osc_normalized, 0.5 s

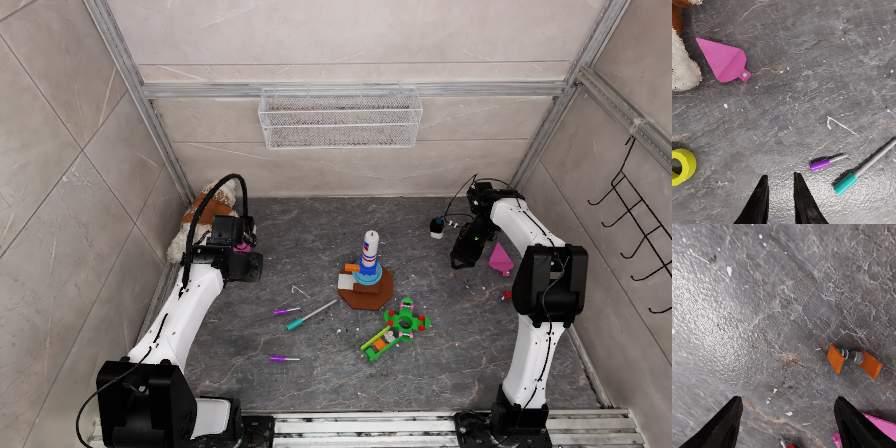R 421 -295 94, 4 12 -99, 86 -51 -2, 68. L 338 281 176, 49 -4 -87, -11 -99 -2, 18. Camera -122 67 897, 64 -1 -77, -1 -100 0

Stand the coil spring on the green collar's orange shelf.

[0.183, -0.186, -0.030, 0.057, -0.056, -0.148, -0.47, 0.000, 0.000, 0.000, 0.000, 0.000, 0.000, 0.61]
